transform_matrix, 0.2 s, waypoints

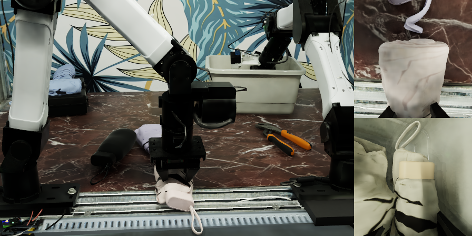R 595 -267 68, 45 28 -85, 89 -11 44, 65. L 36 21 21, 17 2 -98, 7 -100 0, 34. Camera -663 61 416, 94 -6 -35, -6 -100 0
right matrix: -0.027 0.893 0.450 0.595 0.954 -0.112 0.279 -0.267 0.299 0.437 -0.848 0.068; gripper: 0.065
left matrix: 0.983 0.066 0.173 0.036 0.064 -0.998 0.016 0.021 0.174 -0.005 -0.985 0.021; gripper: 0.034

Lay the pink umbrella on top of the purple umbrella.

right matrix: -0.026 0.891 0.453 0.590 0.954 -0.113 0.279 -0.266 0.300 0.439 -0.847 0.088
left matrix: 0.981 0.079 0.179 0.036 0.077 -0.997 0.020 0.021 0.180 -0.006 -0.984 0.051; gripper: 0.000
